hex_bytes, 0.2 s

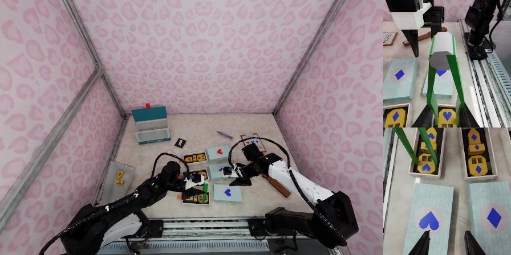R 193 785 304, -57 82 -3, -5 0 100, 40. L 46 745 249, 92 40 -1, 0 -2 -100, 32. Camera 893, 0 77 64, 100 0 0

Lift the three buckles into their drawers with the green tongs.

80080080080080080091B7CE8078137FF805807C3A
